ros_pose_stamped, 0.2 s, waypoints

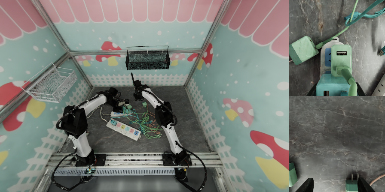R 501 -20 93, 41 18 -90, 42 -91 1, 57. L 370 121 79, 3 -44 -90, -99 -13 3, 40. Camera -58 -76 795, 63 0 -77, -1 -100 0
right_pose: {position: {x: 0.5012, y: -0.0195, z: 0.0929}, orientation: {x: -0.951, y: -0.210, z: -0.224, w: 0.046}}
right_gripper: {position: 0.0567}
left_pose: {position: {x: 0.3697, y: 0.1213, z: 0.0790}, orientation: {x: 0.734, y: -0.641, z: 0.162, w: 0.159}}
left_gripper: {position: 0.0402}

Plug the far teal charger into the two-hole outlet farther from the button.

right_pose: {position: {x: 0.5013, y: -0.0196, z: 0.0930}, orientation: {x: -0.951, y: -0.210, z: -0.224, w: 0.046}}
right_gripper: {position: 0.0575}
left_pose: {position: {x: 0.3698, y: 0.1218, z: 0.0794}, orientation: {x: 0.735, y: -0.639, z: 0.162, w: 0.158}}
left_gripper: {position: 0.0000}
